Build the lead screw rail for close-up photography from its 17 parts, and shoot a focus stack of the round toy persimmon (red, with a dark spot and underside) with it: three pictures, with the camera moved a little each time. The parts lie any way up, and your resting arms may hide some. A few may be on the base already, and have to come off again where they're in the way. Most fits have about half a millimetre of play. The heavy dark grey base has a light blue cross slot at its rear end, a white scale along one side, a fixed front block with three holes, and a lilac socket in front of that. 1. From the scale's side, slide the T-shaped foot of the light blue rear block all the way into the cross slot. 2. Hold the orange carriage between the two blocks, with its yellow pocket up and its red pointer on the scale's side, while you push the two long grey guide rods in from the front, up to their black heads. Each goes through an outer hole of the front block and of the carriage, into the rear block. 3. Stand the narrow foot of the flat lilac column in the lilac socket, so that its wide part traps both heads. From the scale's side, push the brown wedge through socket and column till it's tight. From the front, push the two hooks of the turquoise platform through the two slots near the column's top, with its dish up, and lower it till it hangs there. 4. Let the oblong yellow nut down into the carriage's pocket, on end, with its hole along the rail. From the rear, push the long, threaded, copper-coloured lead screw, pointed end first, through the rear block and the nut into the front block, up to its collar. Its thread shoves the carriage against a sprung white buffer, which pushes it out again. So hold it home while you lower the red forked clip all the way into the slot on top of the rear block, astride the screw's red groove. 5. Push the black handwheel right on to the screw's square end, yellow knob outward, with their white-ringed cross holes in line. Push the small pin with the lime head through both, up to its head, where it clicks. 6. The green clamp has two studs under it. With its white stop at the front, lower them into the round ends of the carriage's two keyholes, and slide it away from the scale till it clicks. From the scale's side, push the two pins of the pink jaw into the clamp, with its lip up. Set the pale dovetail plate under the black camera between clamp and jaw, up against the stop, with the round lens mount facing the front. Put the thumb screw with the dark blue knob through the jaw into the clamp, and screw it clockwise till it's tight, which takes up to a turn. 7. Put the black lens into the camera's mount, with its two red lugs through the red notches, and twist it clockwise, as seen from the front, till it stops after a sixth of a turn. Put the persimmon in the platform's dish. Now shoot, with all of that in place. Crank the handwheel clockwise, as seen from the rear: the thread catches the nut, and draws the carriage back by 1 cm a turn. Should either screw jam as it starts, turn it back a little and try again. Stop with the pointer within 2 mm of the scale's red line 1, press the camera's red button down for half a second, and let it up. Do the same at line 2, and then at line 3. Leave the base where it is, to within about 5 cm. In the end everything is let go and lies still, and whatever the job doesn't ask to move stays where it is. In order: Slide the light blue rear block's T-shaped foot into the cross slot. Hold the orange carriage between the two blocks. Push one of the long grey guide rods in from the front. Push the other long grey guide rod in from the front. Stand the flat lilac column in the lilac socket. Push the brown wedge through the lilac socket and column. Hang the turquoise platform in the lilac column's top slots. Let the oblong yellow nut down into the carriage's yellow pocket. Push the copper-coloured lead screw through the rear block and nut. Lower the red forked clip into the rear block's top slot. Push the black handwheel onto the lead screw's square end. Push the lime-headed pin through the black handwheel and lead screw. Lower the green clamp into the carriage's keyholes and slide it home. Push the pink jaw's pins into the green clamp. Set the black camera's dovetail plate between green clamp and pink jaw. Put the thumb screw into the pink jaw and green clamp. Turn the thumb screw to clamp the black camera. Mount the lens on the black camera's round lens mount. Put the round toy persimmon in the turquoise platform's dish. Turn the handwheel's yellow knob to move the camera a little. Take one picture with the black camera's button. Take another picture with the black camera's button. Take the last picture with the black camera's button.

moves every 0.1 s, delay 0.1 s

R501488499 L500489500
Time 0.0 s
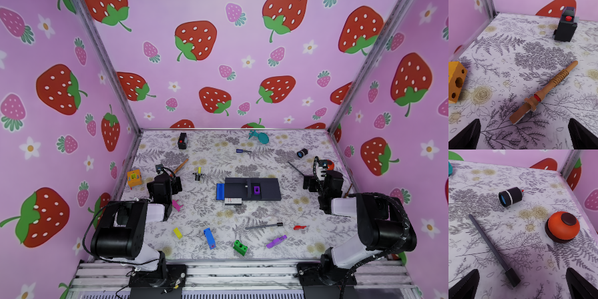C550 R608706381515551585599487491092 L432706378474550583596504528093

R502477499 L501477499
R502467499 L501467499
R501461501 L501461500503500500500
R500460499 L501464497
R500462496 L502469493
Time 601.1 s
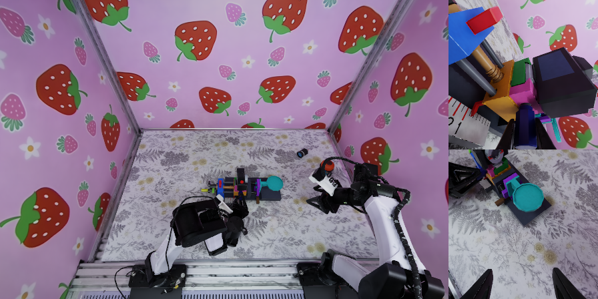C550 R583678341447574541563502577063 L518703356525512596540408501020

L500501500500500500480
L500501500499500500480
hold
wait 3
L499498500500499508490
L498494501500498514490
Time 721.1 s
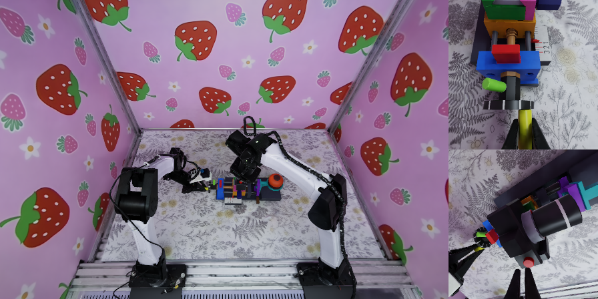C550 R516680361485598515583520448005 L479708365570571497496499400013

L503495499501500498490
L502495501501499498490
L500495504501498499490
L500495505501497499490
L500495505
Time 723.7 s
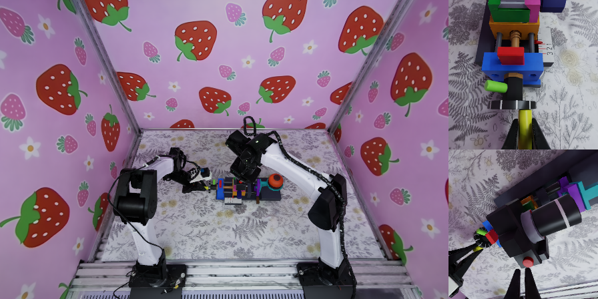C550 R516680361485598515583520448005 L479707365570571500499501400013

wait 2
R501501500
R501502500500500501500
R502504500
R501505501500499501500
R500506503
R499506504
R500510503
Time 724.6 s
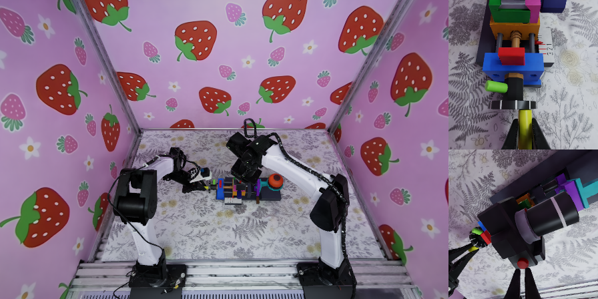C550 R517682359485598513583520448005 L479707366570571500499501400013

R500511502500499500500
R500510502
R500509502499499499500
R501512501498499498500
R502514500497499497500
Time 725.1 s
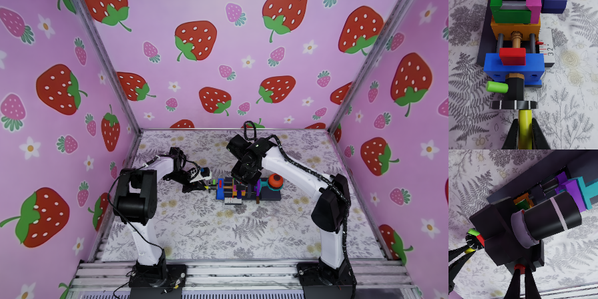C550 R517683359485598514583520448005 L479707366570571500499501400013

R501512500497499497500
R500510501498499497500
R500510501498500497500
R501510501498500497500
R501510502498500497500
R502510502498500497500
R502510502498500497500
R502510502498500497500
R501510502
R501509502
R501509501
R501508501
R500508501
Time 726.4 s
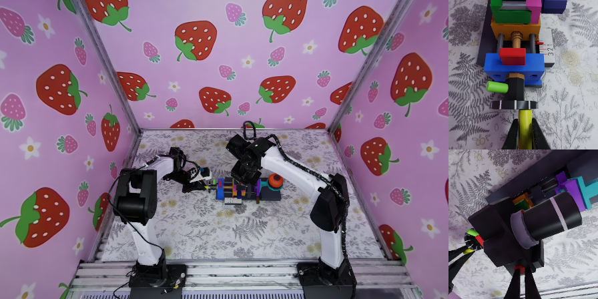C550 R517684359486598513583519448005 L480707366570571500499501400013

R500508501
R499494504502500501500 L503500498503504499490
R497479508504500503500 L505501496506508499490
R497476509505500504500 L505501496506509499490
R497479508504500503500 L502501497504506499490
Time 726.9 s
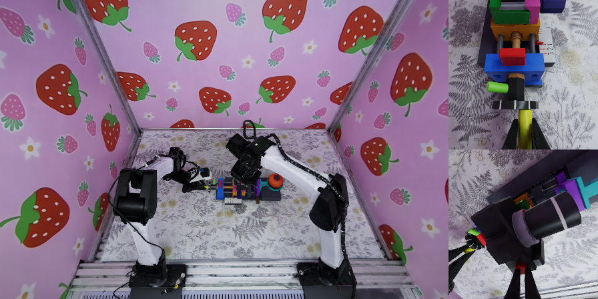C550 R516681360485598514583521449005 L479707366570571501497504400013

R500486504 L500502497502503500490
R500490501 L502509484497504501490
R498492500 L504515471492506502490
R496493499 L503522474493505503490
R494492499 L501526480494504503490
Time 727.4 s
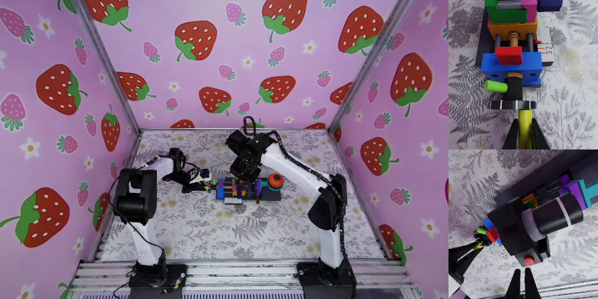C550 R516679360485598514583520449005 L479708365571571500497503400013

R495492500 L500526484495503504490
R494492500502501502500 L499527488496502504490
R495492500503501502500 L497528493497501504490
R495492501503501502500 L495527498498501504490
R495492501503501501500 L494523506500500505490
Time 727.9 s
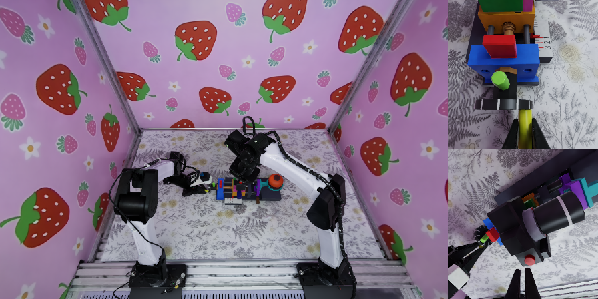C550 R515679360485598514583520448005 L479712364571571499497502400013

R495492501503501501500 L494519513501499505490
R495492502503501501500 L493516517502498505490
R496492501503501502500 L493515519502497505490
R496492502503501502500 L493512522504497505490
R496492501503501502500 L494508524505496504490
